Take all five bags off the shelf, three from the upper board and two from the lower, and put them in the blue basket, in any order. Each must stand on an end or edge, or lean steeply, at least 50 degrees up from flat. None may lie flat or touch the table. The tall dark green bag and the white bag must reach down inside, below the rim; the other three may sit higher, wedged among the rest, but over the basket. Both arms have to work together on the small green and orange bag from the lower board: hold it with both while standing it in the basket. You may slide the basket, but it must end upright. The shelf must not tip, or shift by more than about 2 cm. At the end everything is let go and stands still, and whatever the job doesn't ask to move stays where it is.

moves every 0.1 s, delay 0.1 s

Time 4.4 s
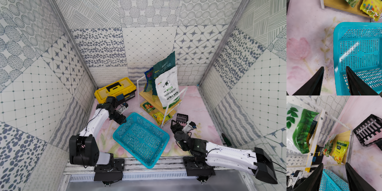C550 R548683339487536592552582475052 L453691347533592518577485438055

hold
L501502501
L502505501
L505513503
L507520504
L510530505
L511535505
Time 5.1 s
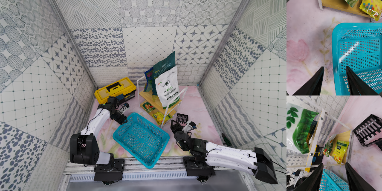C550 R548683339487536592552582475052 L455695348534592517575484436055

L507526505501497501460
L502515506502496501460
L498506506503496501473
L497504504502497501491
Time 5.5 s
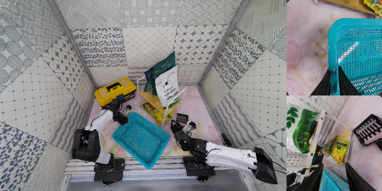C550 R548683339487536592552582475052 L458701349535592516576483437018

L497505503502498502492
L497505503502499502492
L496504503502500502490
L496504503502500502490
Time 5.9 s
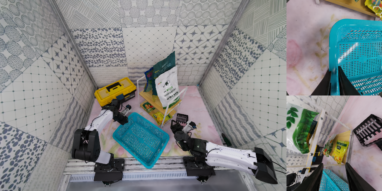C550 R548683339487536592552582475052 L458701349535592517577482439018

L493504503502499502490
L489504504502499502490
R497502500501500501500 L479504504502497502490
R495505500501501502500 L469504505502496502490
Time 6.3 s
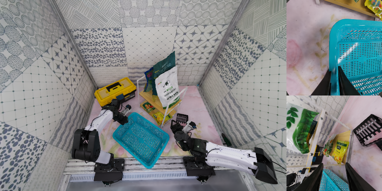C550 R547683339487536592552582475052 L458701349536592517577481439017

R488510500501503505500 L460504505502495504490
R484516501502505508500 L456504504502496505490
R479521501503508511500 L455504502502497505490
R476522502505510515500 L455504502502497506490
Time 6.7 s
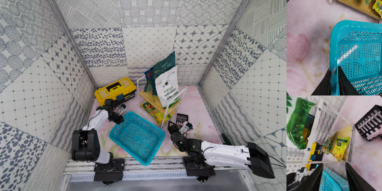C550 R540688338485537592550583475052 L447701350536591521582480446017

R476522501506512518500 L455504501501498506490
R476518502507513521500 L455504502501498506490
R476514504508514523500 L454504503500498506490
R476510505508514522500 L454504504500498507490
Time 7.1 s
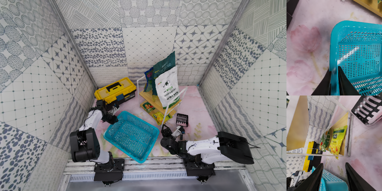C550 R531700337488535593541587472052 L435701350535591524585480451017

R484503505507511519500 L465504502500499507490
R492502506506509514500 L468504501500500507490
R498503507505508510500 L469504501500500507490
R499507507504506506500 L467503502500499507490
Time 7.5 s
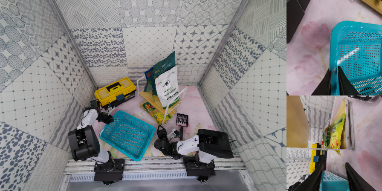C550 R524703338489530595526593473052 L428701351535590525587479454017

R500507506504505504500 L470503502500499507490
R502506507503505502500 L477503502500500507490
R503506507503504501500 L482504501500501507490
R504506507502504500500 L485503501500501507490
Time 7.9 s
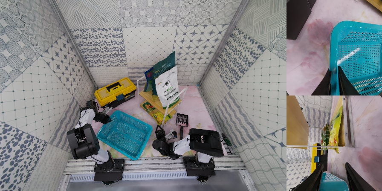C550 R521705338489529595522594474052 L424701351534590525587479456017

R506507507502504499500 L485503501500501507490
R506507507502504498500 L485503501500501507490
R505508507502503498500 L485503501500501507490
R507506506502503497500 L486503501500501507490
